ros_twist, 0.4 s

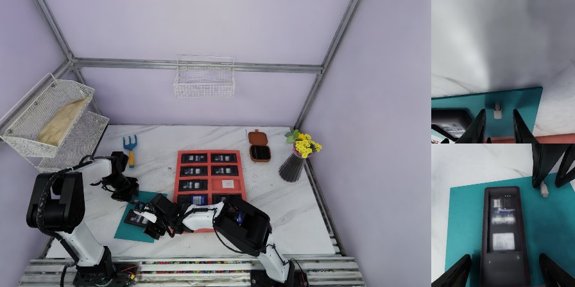R 190 190 23, 15 68 -72, 97 -23 -1, 80. L 283 289 23, -6 -20 -98, 97 -22 -1, 32. Camera -98 -54 862, 65 0 -76, 3 -100 3

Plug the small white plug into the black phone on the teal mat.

right_twist: {linear: {x: -0.001, y: 0.001, z: 0.001}, angular: {x: 0.00, y: 0.00, z: 0.00}}
right_gripper: {position: 0.080}
left_twist: {linear: {x: 0.000, y: 0.000, z: -0.001}, angular: {x: 0.00, y: 0.01, z: 0.00}}
left_gripper: {position: 0.032}
